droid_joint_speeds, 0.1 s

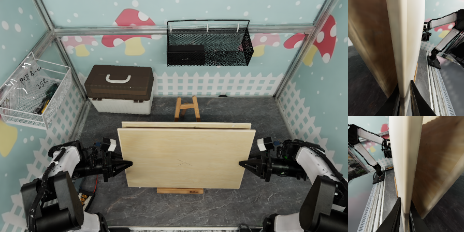R joints -20 81 50 -85 -78 -102, 216 -208 211, 25 95 -19, 92 -29 -26, 15. L joints 19 83 48 -84 78 104, 219 209 199, 25 -95 -19, -92 -30 26, 17. Camera -122 44 880, 64 0 -77, 0 -100 0

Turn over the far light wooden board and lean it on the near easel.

[0.00, -0.01, 0.02, -0.01, 0.02, 0.02, 0.89, 0.00, 0.05, -0.01, -0.01, 0.02, 0.06, 0.89]
